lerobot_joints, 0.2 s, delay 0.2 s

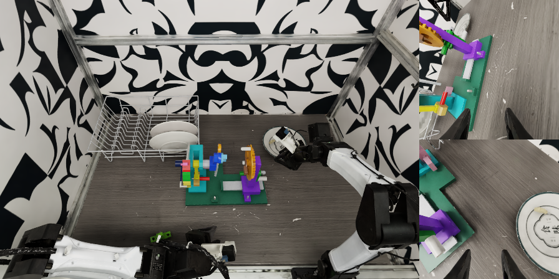R joints 2 94 66 -31 -30 -39, 396 -210 137, 44 50 -74, 75 -66 0, 35. L joints -88 54 22 -7 -40 21, 107 46 121, 64 -58 -51, -72 -22 -66, 39. Camera -125 73 887, 63 -2 -78, -1 -100 1
{"right_j1.pos": 2.1, "right_j2.pos": 94.1, "right_j3.pos": 66.1, "right_j4.pos": -30.7, "right_j5.pos": -29.7, "right_j6.pos": -38.5, "right_grip.pos": 38, "left_j1.pos": -88.4, "left_j2.pos": 54.2, "left_j3.pos": 22.4, "left_j4.pos": -7.1, "left_j5.pos": -39.8, "left_j6.pos": 21.5, "left_grip.pos": 43}

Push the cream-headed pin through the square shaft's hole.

{"right_j1.pos": 9.8, "right_j2.pos": 97.5, "right_j3.pos": 64.2, "right_j4.pos": -13.8, "right_j5.pos": 0.0, "right_j6.pos": 11.7, "right_grip.pos": 30, "left_j1.pos": -106.0, "left_j2.pos": 56.1, "left_j3.pos": 36.4, "left_j4.pos": -54.6, "left_j5.pos": -40.5, "left_j6.pos": -45.9, "left_grip.pos": 45}
